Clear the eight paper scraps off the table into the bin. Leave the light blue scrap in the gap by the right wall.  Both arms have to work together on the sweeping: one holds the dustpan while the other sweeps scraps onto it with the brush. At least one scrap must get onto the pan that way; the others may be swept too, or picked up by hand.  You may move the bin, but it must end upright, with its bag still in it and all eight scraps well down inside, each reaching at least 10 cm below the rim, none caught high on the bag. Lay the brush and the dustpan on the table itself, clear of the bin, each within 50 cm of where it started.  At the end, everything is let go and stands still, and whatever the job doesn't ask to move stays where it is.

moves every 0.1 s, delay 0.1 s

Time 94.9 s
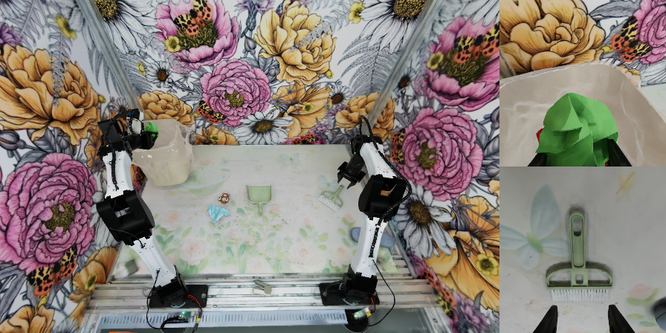C551 R610703388493599493570500429041 L399651419524541588597493477046

L499486509508501503528
L499488509507501503500
L499489508506501502500
L499492506505500502500
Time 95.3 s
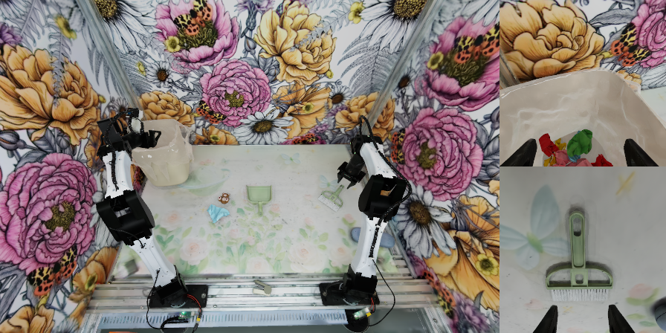C551 R610703388493599493570500429041 L398649420524538590597496476076

L511488496
L522484486
L539477470496498500517
L554465456494497501517
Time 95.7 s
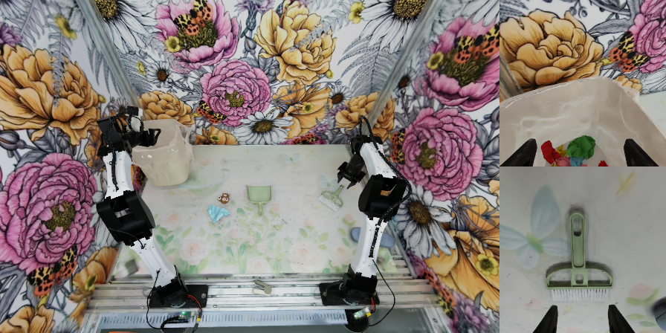C551 R610703388493599493570500429041 L400647419523535591597497476080

L563468444487493502509
L563484437478488502500
L558511434469483502500
L552534434461480502500
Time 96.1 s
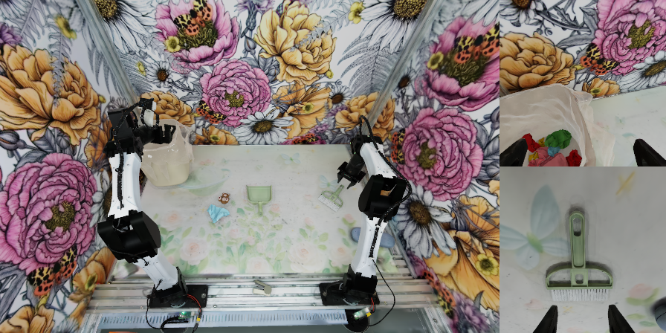C551 R610703388493599493570500429041 L422632406521540589597500477093

L544550434458477502500
L538555432459474502500
L530562432462472502500
L525566433465471502500
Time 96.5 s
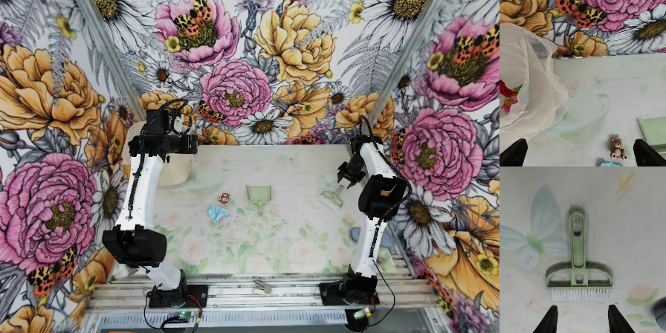C551 R610703388493599493570500429041 L444642392511568572599494491093

L518574438468471502500
L514579444470471501500
L512579449474471501500
L512575453476472501500
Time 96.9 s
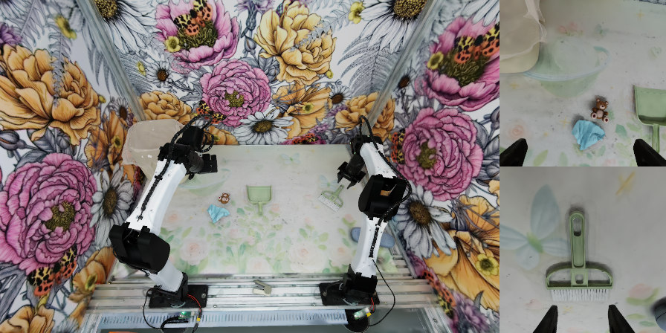C551 R610703388493599493570500429041 L457664378500587550599492513093

L513574456479474501500
L513575460480475502500
L510577465484479503500
L508576471488483504500
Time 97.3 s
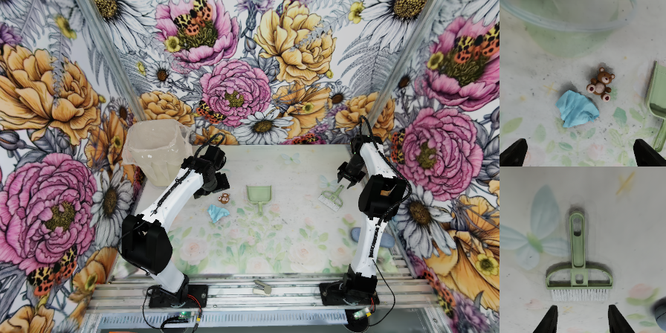C551 R610703388493599493570500429041 L465685367496595531594493534093

L503568476493488505500
L500561482497492505500
L496540488499495506500
L492523491499497506500
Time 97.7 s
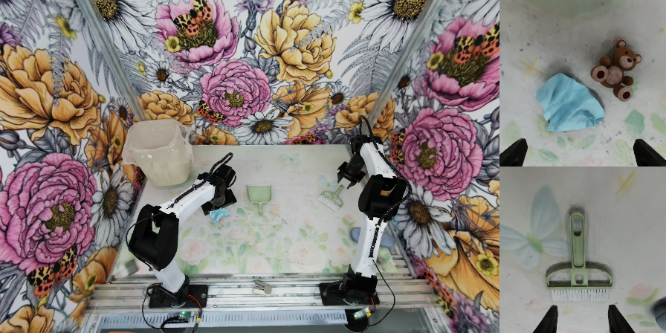C551 R610703388493599493570500429041 L469706361494597524590495544093

L490509493499498506500
L487508489497498507500
L485509485495498508500
L484509483494498509500
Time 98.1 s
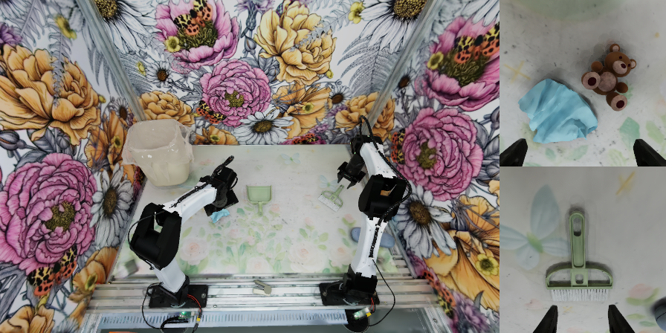C551 R610703388493599493570500429041 L471708363495596528589491545093

L486509483494499508500
L490506485495500506500
L494504489496500504500
L497501494498500502500
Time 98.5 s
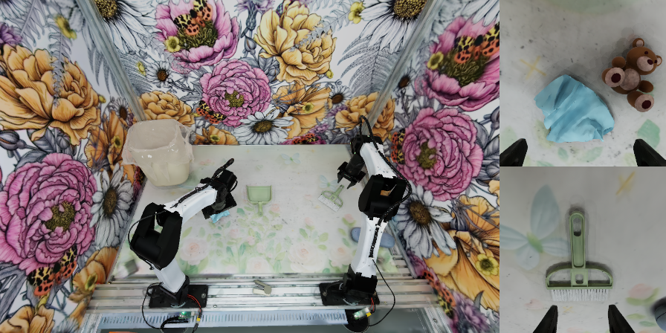C551 R610703388493599493570500429041 L468710360489596524589499546093

L499500498
hold
hold
hold
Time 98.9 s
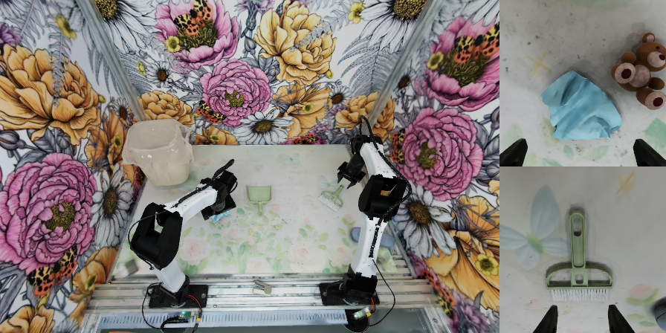C551 R610703388493599493570500429041 L467710359487597523589501546093

L501512502502498500500
L500525502504495501500
L500530504505494502500
L501529508505494501500
L503520513506496500500
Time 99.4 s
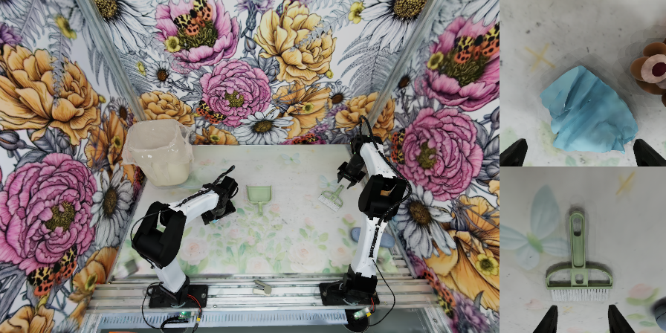C551 R610703388493599493570500429041 L466717357484596522587503549093

L503514514506498499500
L502508511504499499500
L502505508503499499500
L501503507
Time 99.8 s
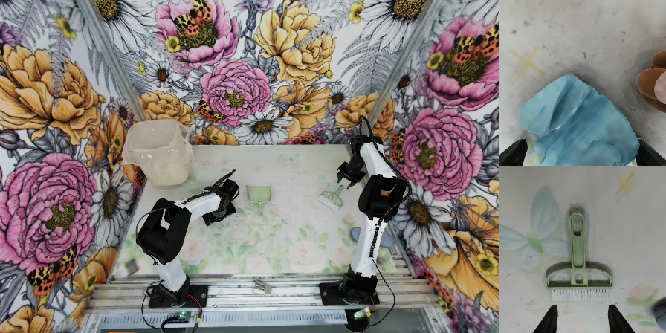C551 R610703388493599493570500429041 L466721359484595525586502551093

L501503505
L500503505
L500503504
L500503503501500500460
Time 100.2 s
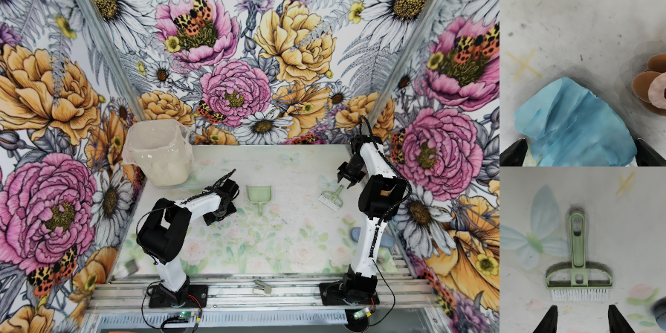C551 R610703388493599493570500429041 L467721359484595526586501551093

L500501503501500500460
L499501501500500500460
L499501500500500500460
L500501500500500500460
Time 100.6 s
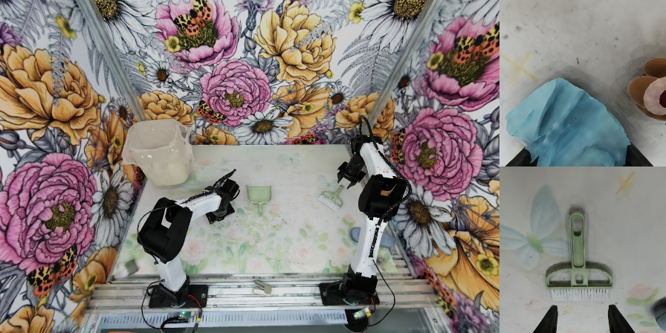C551 R610703388493599493570500429041 L467721360484595527586500551070

L500500499500500500460
L501486497
L502472495
L503458493
L506445495
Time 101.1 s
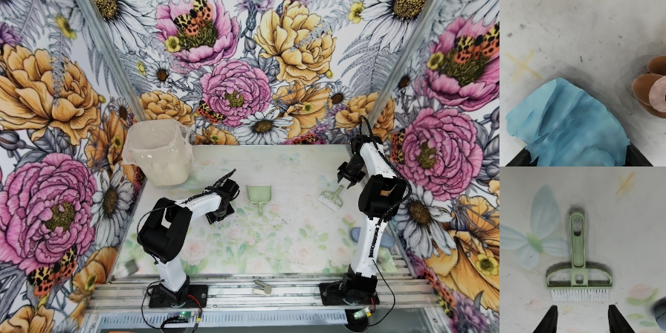C551 R610703388493599493570500429041 L466720359483595525586502551070

L506453498
L503469497
L499485494
L500489495
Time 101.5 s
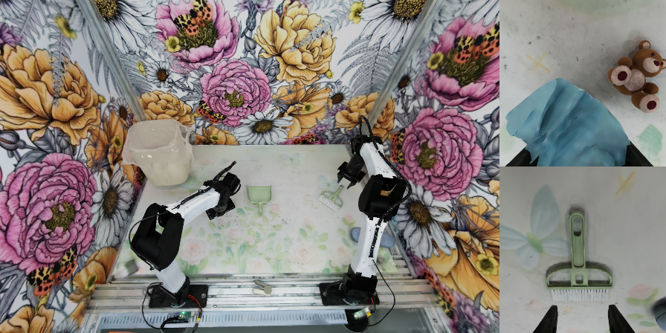C551 R610703388493599493570500429041 L468710359484595527586500551070

L501488498
L502488500
L503488501
L503489503
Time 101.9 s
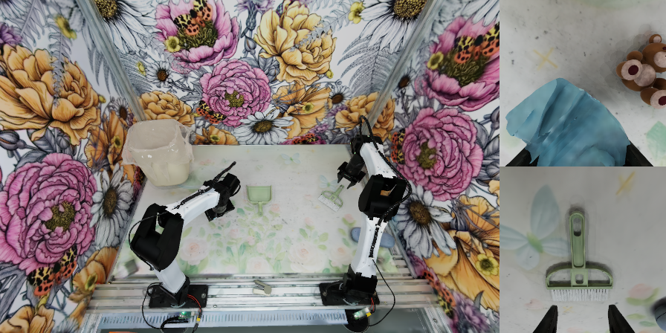C551 R610703388493599493570500429041 L467710358483595525586502552070

L502493503
L501498502
hold
hold
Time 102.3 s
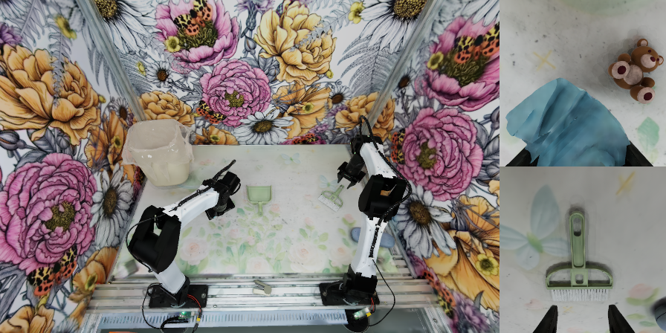C551 R610703388493599493570500429041 L468707358484595527586500551070

hold
hold
L498480501
L495459502501500501490
L486437511508500505490
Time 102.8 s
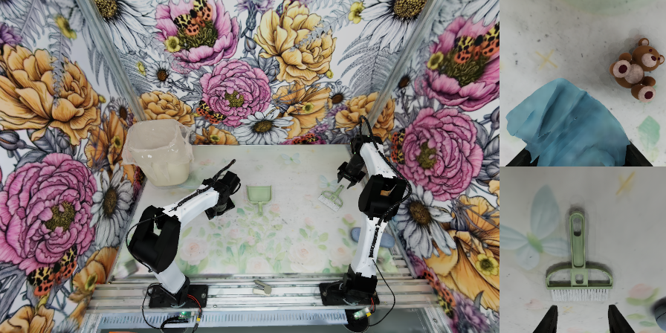C551 R610703388493599493570500429041 L468705359484595527586500551069

L475426515513500509490
L465425519516500514490
L458428523518500517490
L455430526519500519490
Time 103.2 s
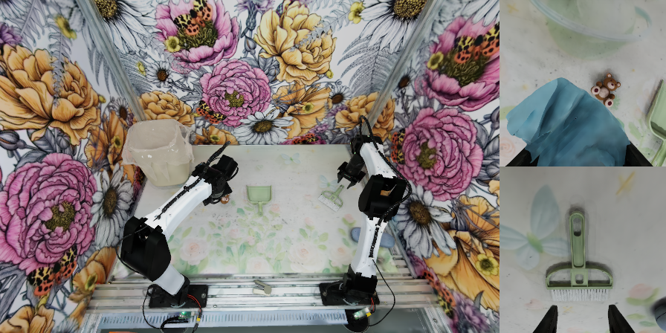C551 R610703388493599493570500429041 L464681365480588543585494552069

L455429528520501519490
L455427532521501519490
L455426535521501519490
L452430541521501518490
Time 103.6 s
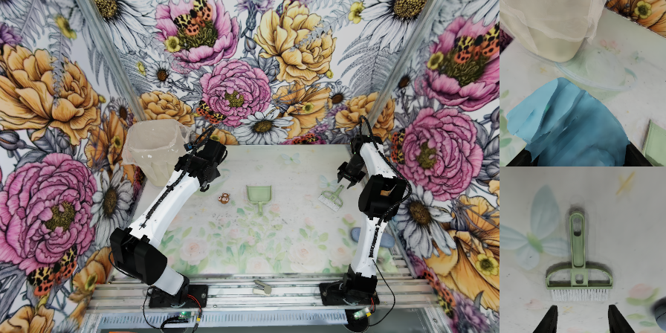C551 R610703388493599493570500429041 L452659374467574559586497552069

L450432547521501517490
L445443554519501515490
L443452561517502513490
L441470568513503510490
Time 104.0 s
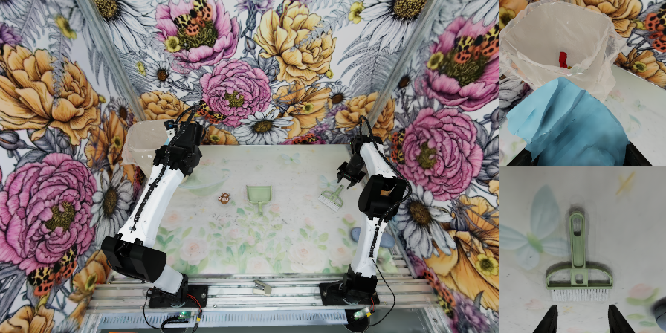C551 R610703388493599493570500429041 L435639385456556570584499554069

L443484573509506508490
L448495570508508506490
L453500566508508504490
L461509557508508503490
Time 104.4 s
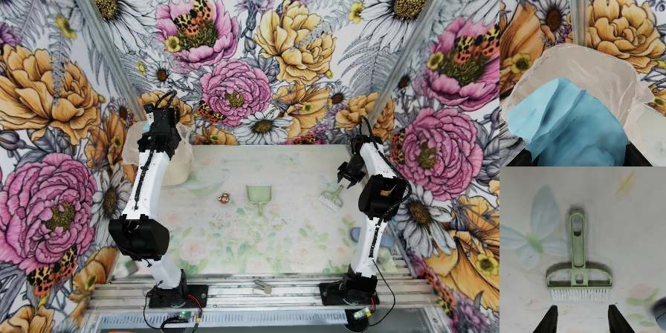C551 R610703388493599493570500429041 L414638402450550571583502556069

L466513553508508502490
L471519546508507502490
L472522544508507502490
L481512534508506502490
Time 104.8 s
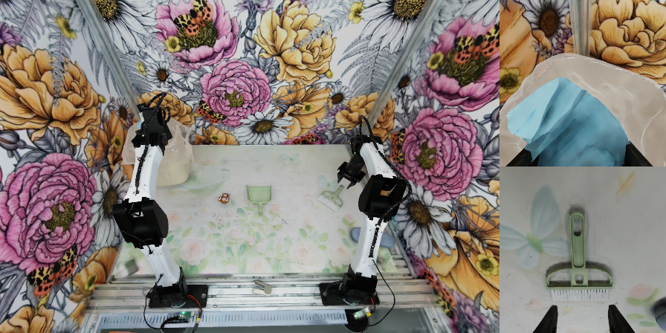C551 R610703388493599493570500429041 L402646414452549573584502554069

L490505524507505502490
L497500517506505502525
L499498514505504502525
L498500512504504502522
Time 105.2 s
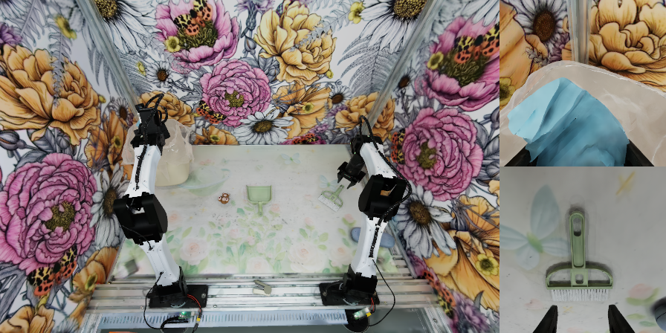C551 R610703388493599493570500429041 L399648418453547575585500553082

L498501512504504502500
L498502510503503501500
L497502508503501501500
L501492498
